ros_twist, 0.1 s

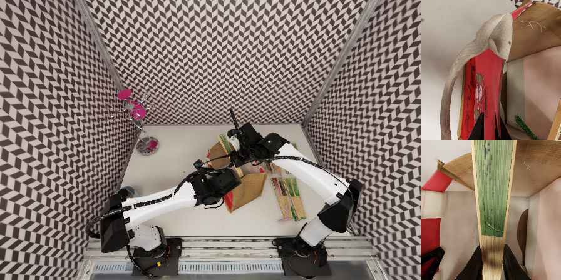R 302 -26 236, 36 34 -87, 52 -85 -11, 23. L 234 50 193, 69 -10 -71, 42 -74 52, 12. Camera -114 70 872, 64 1 -77, 0 -100 -1

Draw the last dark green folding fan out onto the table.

right_twist: {linear: {x: 0.028, y: -0.022, z: 0.230}, angular: {x: 0.01, y: -0.02, z: -0.01}}
right_gripper: {position: 0.000}
left_twist: {linear: {x: 0.000, y: 0.000, z: 0.000}, angular: {x: 0.01, y: -0.02, z: 0.01}}
left_gripper: {position: 0.000}
